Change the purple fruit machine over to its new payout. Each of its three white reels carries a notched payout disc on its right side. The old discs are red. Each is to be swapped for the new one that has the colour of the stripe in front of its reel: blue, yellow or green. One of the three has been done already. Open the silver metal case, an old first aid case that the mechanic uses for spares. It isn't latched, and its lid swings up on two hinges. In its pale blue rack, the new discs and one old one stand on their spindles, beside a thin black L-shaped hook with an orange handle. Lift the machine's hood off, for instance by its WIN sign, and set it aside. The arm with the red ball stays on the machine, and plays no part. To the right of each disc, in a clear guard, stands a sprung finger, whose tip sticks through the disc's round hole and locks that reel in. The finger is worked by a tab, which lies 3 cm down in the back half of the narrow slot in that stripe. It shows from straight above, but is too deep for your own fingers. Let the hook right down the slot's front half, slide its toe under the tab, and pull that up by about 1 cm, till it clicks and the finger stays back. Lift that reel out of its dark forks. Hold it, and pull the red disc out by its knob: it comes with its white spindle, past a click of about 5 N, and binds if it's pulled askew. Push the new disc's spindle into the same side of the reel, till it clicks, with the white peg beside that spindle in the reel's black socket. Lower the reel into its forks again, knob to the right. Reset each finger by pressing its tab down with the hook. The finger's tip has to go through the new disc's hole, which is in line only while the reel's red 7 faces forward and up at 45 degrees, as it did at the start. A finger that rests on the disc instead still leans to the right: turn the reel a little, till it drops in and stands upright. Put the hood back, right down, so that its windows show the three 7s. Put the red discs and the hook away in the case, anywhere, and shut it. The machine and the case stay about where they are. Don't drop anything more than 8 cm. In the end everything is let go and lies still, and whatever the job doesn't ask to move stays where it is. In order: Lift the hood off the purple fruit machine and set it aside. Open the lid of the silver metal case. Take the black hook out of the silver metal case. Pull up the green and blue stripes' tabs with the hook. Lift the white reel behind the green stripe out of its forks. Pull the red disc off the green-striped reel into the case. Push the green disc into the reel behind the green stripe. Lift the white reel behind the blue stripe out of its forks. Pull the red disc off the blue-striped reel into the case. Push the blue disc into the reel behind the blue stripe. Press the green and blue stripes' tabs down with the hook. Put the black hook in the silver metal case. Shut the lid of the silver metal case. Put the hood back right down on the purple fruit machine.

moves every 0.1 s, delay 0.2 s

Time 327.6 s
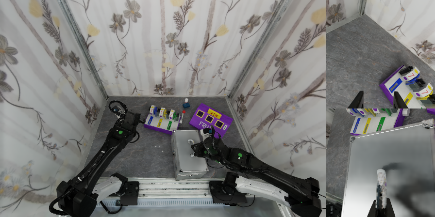C551 R546683322454569556586550509010 L454664360474553581578463550037

R503502502501503497500
R504500502501503498500
R505500502501503498500
R505499503501503498500
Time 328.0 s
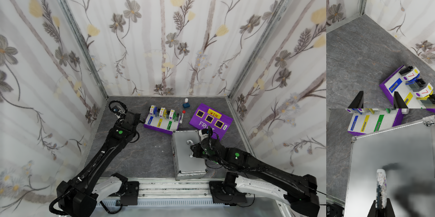C551 R545684322455570556587549509010 L454664360474553581578463550037

R505499503501503498500
R505499502501503498500
R505499503501502498500
R504499503
R503498503
R502498502
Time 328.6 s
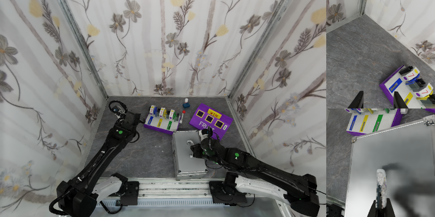C551 R546684322456570556587548508010 L454664360474553581578463550037

R501497502
R500497502
R499496502
R500496502
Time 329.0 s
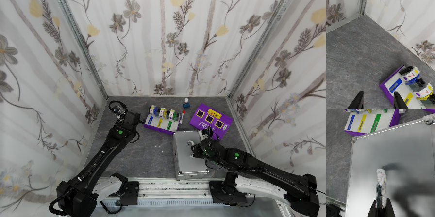C551 R546685322457571556588547508010 L454664360474553581578463550037

R499496502
R499496502
R499496502
R499496502
R499497502
R499497502
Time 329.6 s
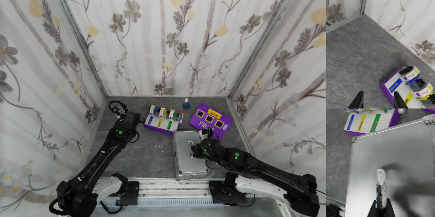C551 R547685322458571556588546508010 L454664360474553581578463550037

R498497502
R498497501
R499497502
R499497502
R499497501
R499497501501501501526
R499497501501501501526
R497499499500500502516
R496504496498498502500
R497506495497498501500
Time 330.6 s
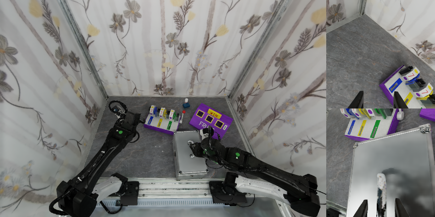C551 R547683323459569560588546507035 L454664360474553581578463550037

R497507495497498500500
R502501489496498500500
R507493484497498500500
R517486492499496499500
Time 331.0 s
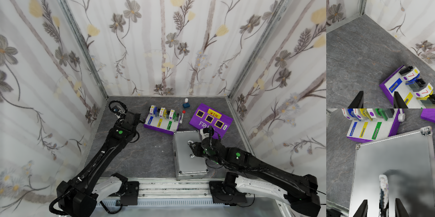C551 R547682324458568560588547508035 L454664360474553581578463550037

R524479502502493499500
R528481517505490498500
R526487523507486496500
R519491524507480495500
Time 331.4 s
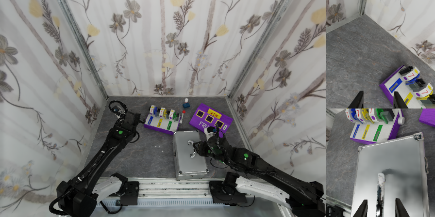C551 R554676325456565562587549509035 L454664360474553581578463550037

R504494513505480496500
R501491514508478498500
R502488518510477499500
R513485529512479500500
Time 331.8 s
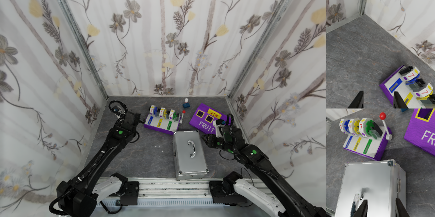C551 R563675333457565563588544516035 L454664360474553581578463550037

R505487521511482500500
R501487519512479501500
R503487521513479500500
R514486529515481500500
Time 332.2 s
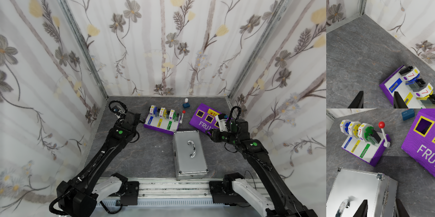C551 R569675342450563560586540530035 L454664360474553581578463550037

R508485522513484501500
R507489522514483500500
R510491523514483500500
R516489529516483500500
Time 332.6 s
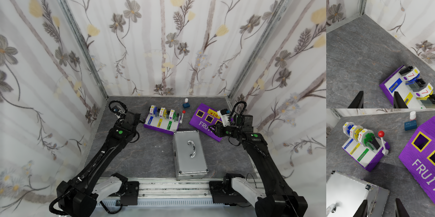C551 R576675350446559560584536540035 L454664360474553581578463550037

R511490523513487500500
R510492521514486500505
R512491522515486500505
R519493530516485500500
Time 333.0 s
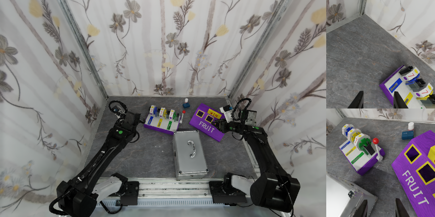C551 R583675359442554560581530551036 L454664360474553581578463550037

R514494522512488501500
R512495521513488501510
R514495521514487501510
R521497529515487500505
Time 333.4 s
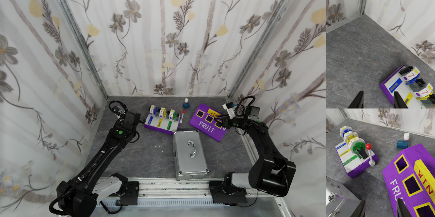C551 R591676368437549561576522561044 L454664360474553581578463550037

R515498521511490501500
R513499519512489501515
R514498519512489502515
R519500524513489502508
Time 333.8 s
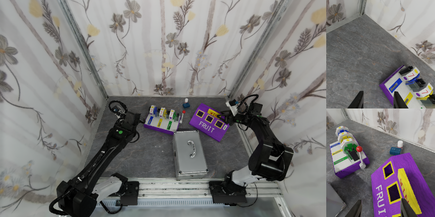C551 R598677376435545561572513568052 L454664360474553581578463550037

R514502517509491503500
R505505512507492503506
R499505510506492503506
R499506511505493504500
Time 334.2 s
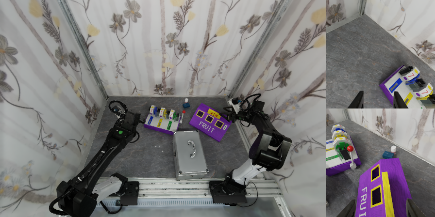C551 R605679384432540561568503574065 L454664360474553581578463550037

R498507510504494504500
R495507506503495505500
R493505504502496505500
R491505502501497505500
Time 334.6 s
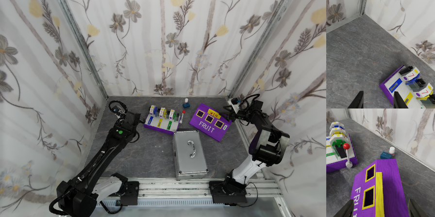C551 R606682387430538561565500576068 L454664360474553581578463550037

R491509501499497506500
R489513500497497507500
R488515499496497507500
R489514497495497507500
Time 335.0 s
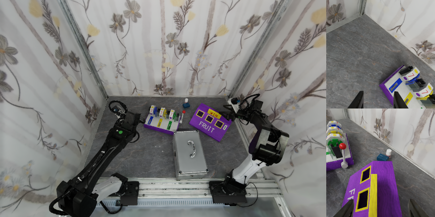C551 R606681389431537562565494576068 L454664360474553581578463550037

R490511496495498507500
R492509496495498507500
R492509495494498507500
R492508495494497507500
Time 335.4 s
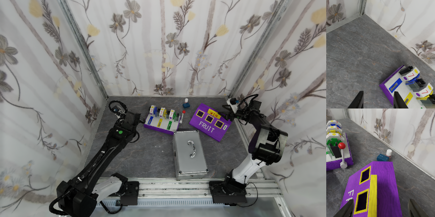C551 R606683390431536562565493576068 L454664360474553581578463550037

R492509495494497507500
R492508495495498507500
R494504496496498505500
R496501496498499503500
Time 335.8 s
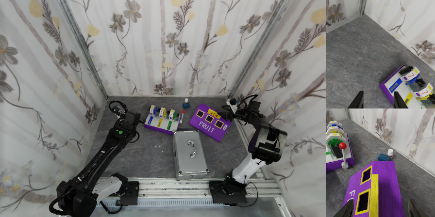C551 R605685390429535561564498577068 L454664360474553581578463550037

R498499498
hold
hold
hold
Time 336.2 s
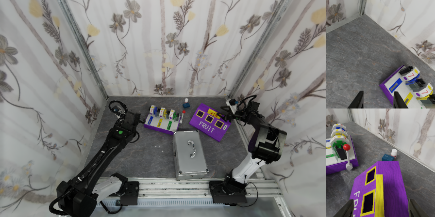C551 R603685389427534559563501577068 L454664360474553581578463550037

R496508502500500500495
R492515505501499500495
R490519507502499500493
R492519510503500499493
R496512510504501498493
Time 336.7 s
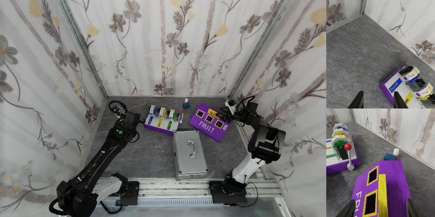C551 R601689389426534558562503578063 L454664360474553581578463550037

R499508510504501498493
R501506510504501497493
R501509509503501497493
R501508507503501498493
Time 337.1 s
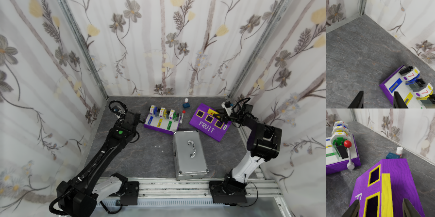C551 R598692390425533557561503579052 L454664360474553581578463550037

R501508506502502498493
R501508506502502497493
R500509507502502497493
R501509507502502497493
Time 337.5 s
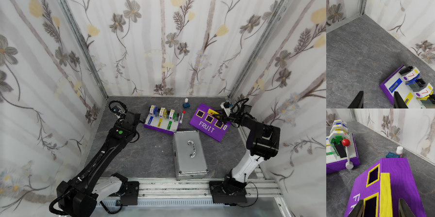C551 R598694391425532557561503579042 L454664360474553581578463550037

R503508506502502497494
R505505506502502497500
R505503506502502497500
R505502505502502497500
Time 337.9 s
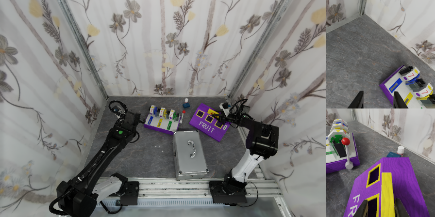C551 R597696391424532557561503579034 L454664360474553581578463550037

R505502505502502497500
R504502505502502497500
R504502504501502498500
R503502502
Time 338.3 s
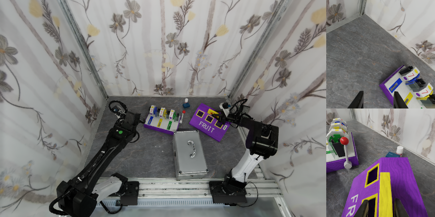C551 R597696392425532558561501579034 L454664360474553581578463550037

hold
hold
hold
hold
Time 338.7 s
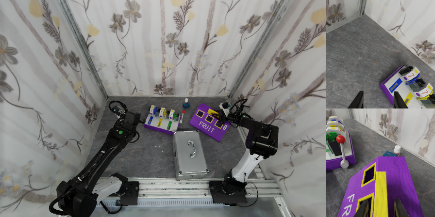C551 R598697393426533559562499578034 L454664360474553581578463550037

R499500499499500500491
R499500499500500500491
R499500499500500500482
R500499499500500500483
R500498500500500500486
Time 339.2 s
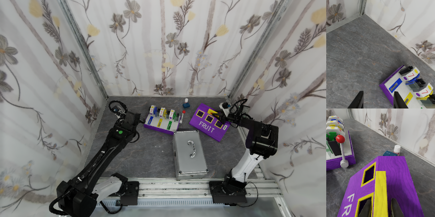C551 R598697393426533559562500578019 L454664360474553581578463550037

R500498500500500500488
R500498500500500500493
R500498500500500500493
R500488500500500500493
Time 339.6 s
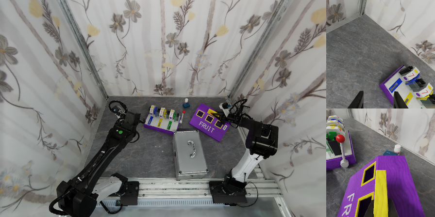C551 R598697393426533559563500578015 L454664360474553581578463550037

R500478500
R499466500
R498455500
R495438501503497499490
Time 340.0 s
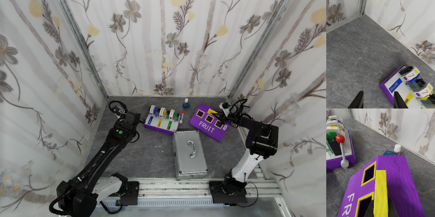C551 R598697393427535558563502578015 L454664360474553581578463550037

R491422502505495499490
R484411502507493499490
R483430497507493500490
R479433493505492500490
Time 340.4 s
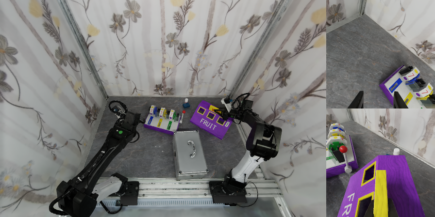C551 R598682395427536557563504578015 L454664360474553581578463550037

R470436493503491501490
R461427495504489501490
R455434497505488501490
R454448495503489501490
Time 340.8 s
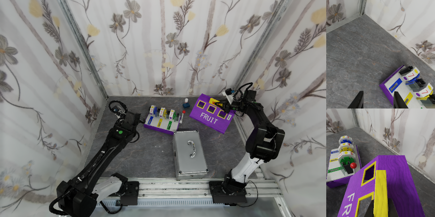C551 R591665395423536553557502582015 L454664360474553581578463550037

R457463495501491502490
R471477497500495502490
R471482500500496502490
R467482503501496501490
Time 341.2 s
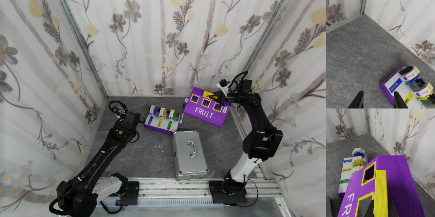C551 R576653394418536545548501588015 L454664360474553581578463550037

R459478504503494501490
R466478504505495501490
R466479504506495502490
R465480506506496502490
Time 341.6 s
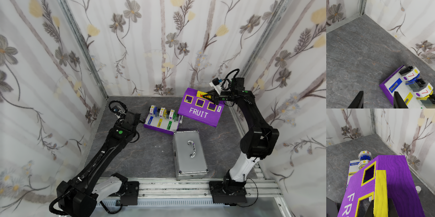C551 R567653394416537540545505589015 L454664360474553581578463550037

R460479508507496501490
R468479508508496501490
R465479507508496502490
R465480508508497502490
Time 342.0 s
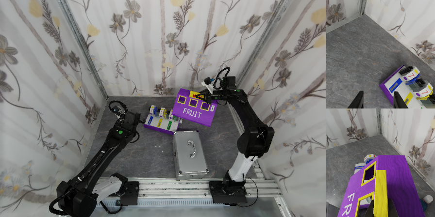C551 R556653394415539535541507591015 L454664360474553581578463550037

R459480510509497502490
R467479510509497502490
R465479508509497503490
R464479509510498503490
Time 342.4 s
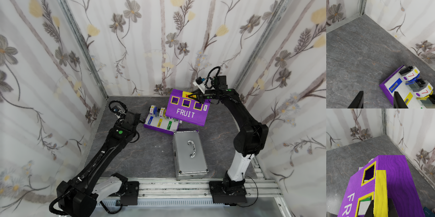C551 R542654395414540531537508593015 L454664360474553581578463550037

R458480510510497503490
R467479510510498503490
R464480509510498504490
R464480509510498504490
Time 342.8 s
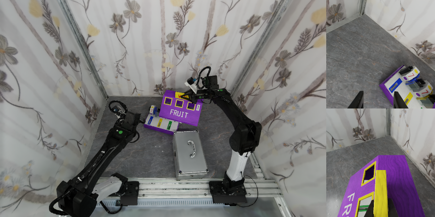C551 R533655396413540529535508593015 L454664360474553581578463550037

R457480511510498504490
R466478510511498504490
R465480508510498504490
R468480508510499505490
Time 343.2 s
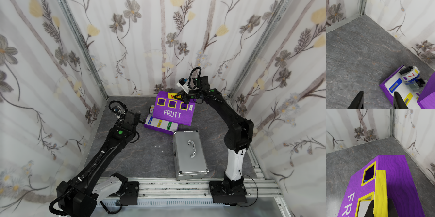C551 R520658397413541526532508595015 L454664360474553581578463550037

R468479510510499505490
R470479509510499505490
R474479508510499505490
R479479508511500505490
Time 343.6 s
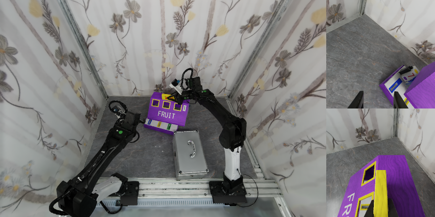C551 R513660397412542525531508595015 L454664360474553581578463550037

R483479508510500505490
R486479508510500506490
R489482507509499505490
R491483506509499505490
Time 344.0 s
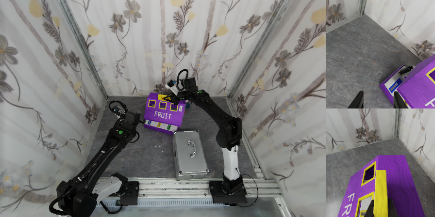C551 R507662398412542525530508595015 L454664360474553581578463550037

R493485506510499505490
R493487505510499505490
R493487505509499505490
R494483504509499505490
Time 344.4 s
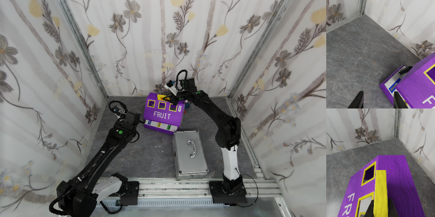C551 R507663399412541525531507595015 L454664360474553581578463550037

R494479503509499505490
R494480503509499505490
R494479503509499505490
R494479502508499505490
